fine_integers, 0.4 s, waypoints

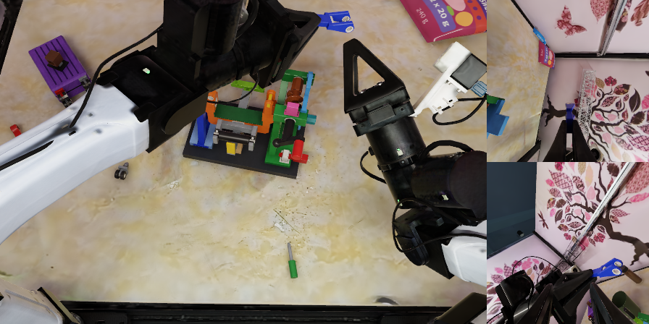R 312 -117 327, 80 43 42, 57 -33 -75, 47. L 376 -66 306, 59 -76 -25, 12 -22 97, 7. Camera -2 12 712, 41 1 -91, 1 -100 -1
31163,-11673,32734,-12351,3045,-14743,4706,37624,-6644,30602,17653,5659,4915,706

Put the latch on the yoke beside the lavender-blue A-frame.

30903,-11448,33032,-12220,2398,-14971,4804,35643,-7753,33324,18526,5791,-313,0
